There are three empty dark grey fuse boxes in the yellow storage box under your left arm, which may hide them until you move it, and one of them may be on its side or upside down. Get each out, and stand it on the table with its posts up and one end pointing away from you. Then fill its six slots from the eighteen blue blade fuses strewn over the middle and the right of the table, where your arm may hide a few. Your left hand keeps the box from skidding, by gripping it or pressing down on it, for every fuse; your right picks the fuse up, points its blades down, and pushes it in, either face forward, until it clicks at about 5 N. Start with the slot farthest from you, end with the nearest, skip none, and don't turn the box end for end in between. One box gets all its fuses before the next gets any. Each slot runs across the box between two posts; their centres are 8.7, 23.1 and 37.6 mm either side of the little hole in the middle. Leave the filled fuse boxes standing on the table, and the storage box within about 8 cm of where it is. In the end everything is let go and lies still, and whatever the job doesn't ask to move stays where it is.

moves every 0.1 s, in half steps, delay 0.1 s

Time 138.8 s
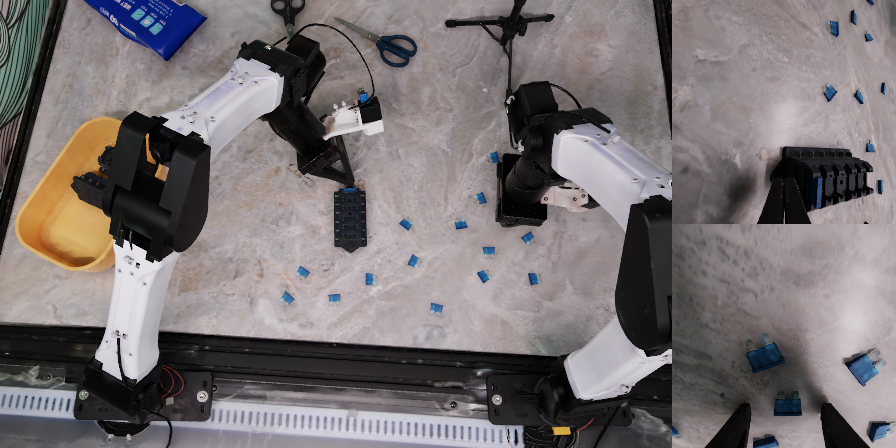C572 R566710326500600498488498401047 L503705339559571462510447416000

R498488498
R500478496
R500470496
R500462496
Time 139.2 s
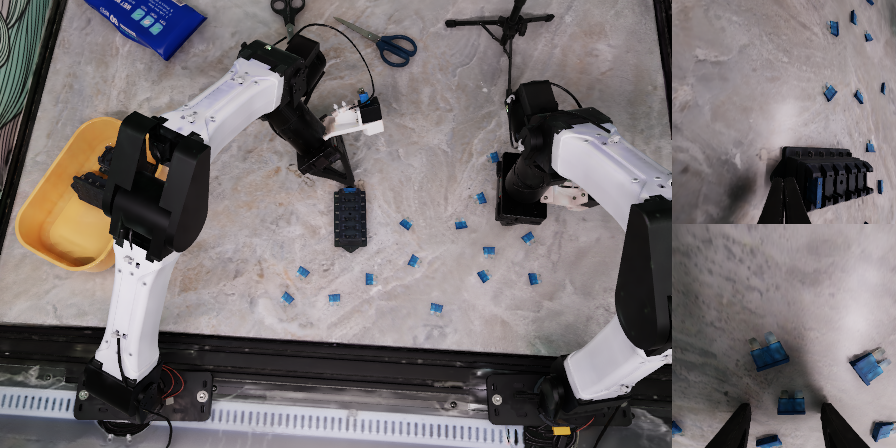C572 R566710327500600498488498401047 L503705339559571462510447416000

R499466494498478500500
R499472494500458500500
R499476494500418500500
R499480494502386500500
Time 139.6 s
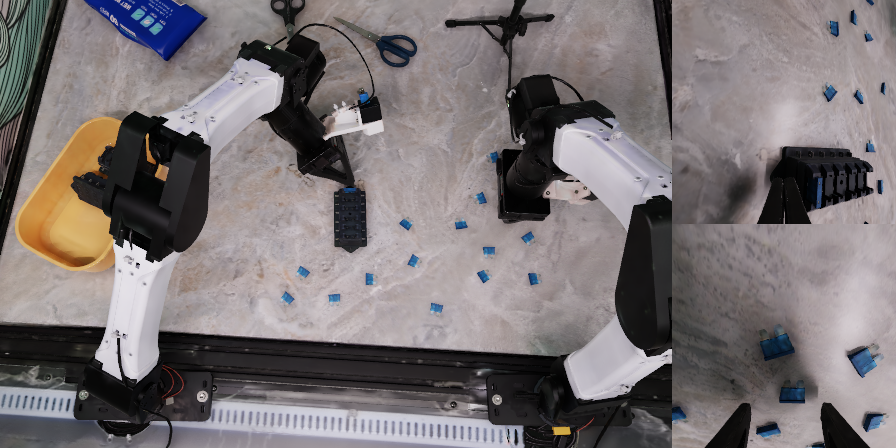C572 R566708327501600497498497400047 L503705339559571462510447416000

R500480496502364502500
R502480498502354502500
R502480498502348502500
R500480498502344502500
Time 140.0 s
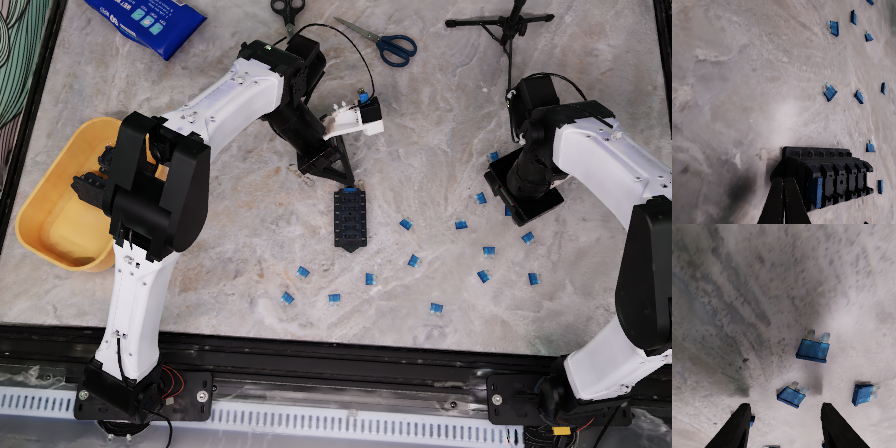C572 R566708326501600497555497416047 L503705339559571462510447416000

R498480500504342502500
R498480502504342502500
R500480502504342502500
R500480502504342504500
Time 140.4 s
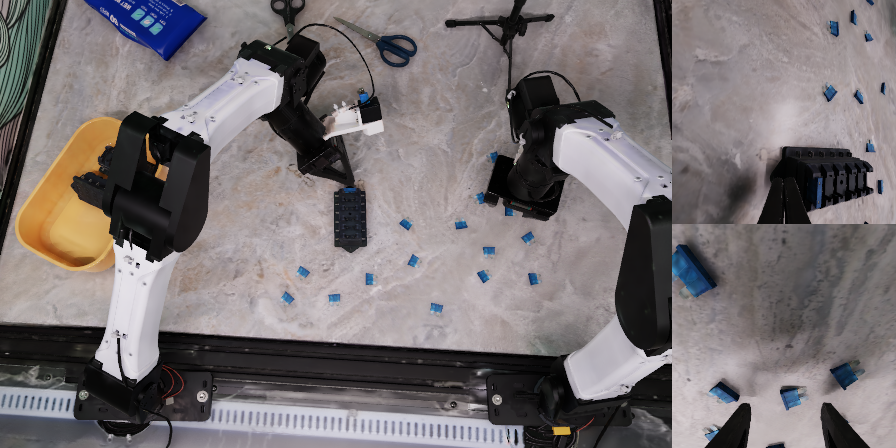C572 R567708326501600497596498474047 L503705339559571462510447416000

R500480502504342504500
R498480502504340504500
R496480502504340504500
R496480502504340504500
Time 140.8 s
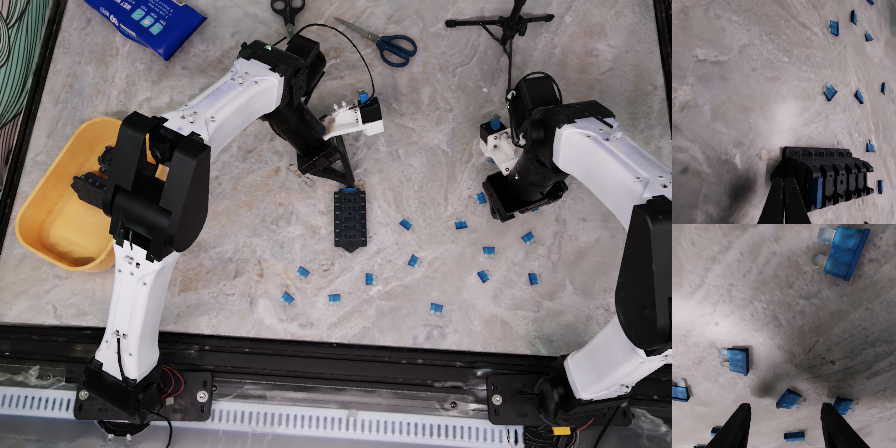C572 R567708326501600498589500546047 L502705339558571462510447416000

R496480502504362504500
R496480502504384504500
R494480503502420500500
R494482503502446496500
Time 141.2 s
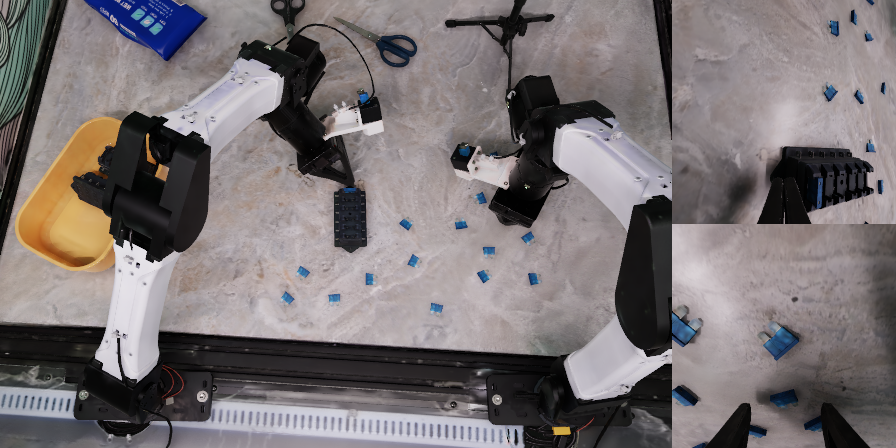C572 R568708327502600498546501589047 L502705339558571462510447416000

R490484503499460486494
R486488501494464477494
R486494497491466469492
R489502493487468465495
